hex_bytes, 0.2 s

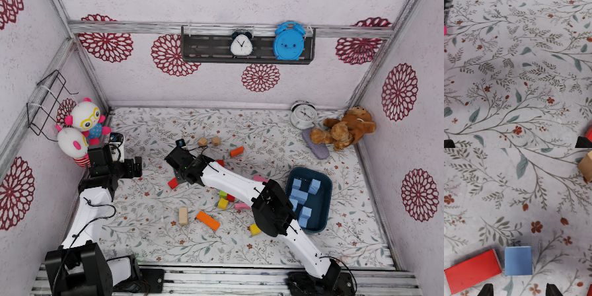R -126 898 523, -19 82 54, 94 -1 35, 40. L -328 810 508, 2 65 76, 100 0 -2, 89. Camera 981, 0 82 57, 100 -1 0

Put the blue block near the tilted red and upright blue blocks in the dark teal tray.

8018138658008008008F1800800800800800800021
